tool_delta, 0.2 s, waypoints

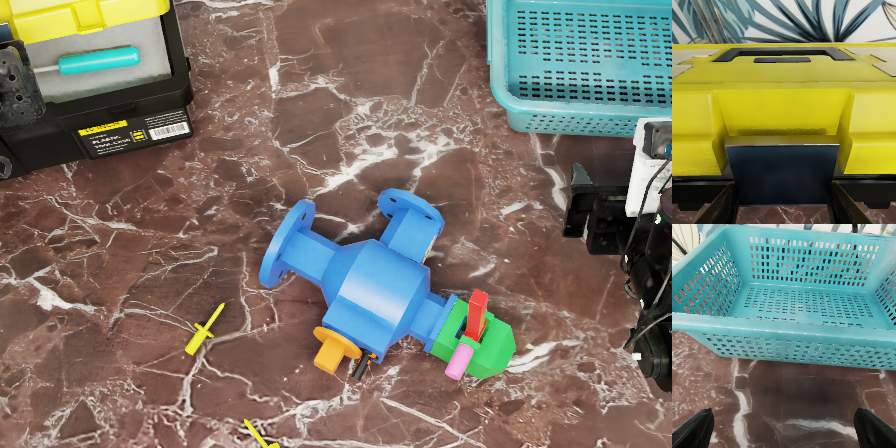R 290 767 396, 2 42 91, 100 -3 0, 93. L -336 638 443, -19 63 75, 97 0 25, 60. Camera 857, -1 91 41, 100 1 0

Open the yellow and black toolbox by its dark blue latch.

R500500500 L561503489498508501496
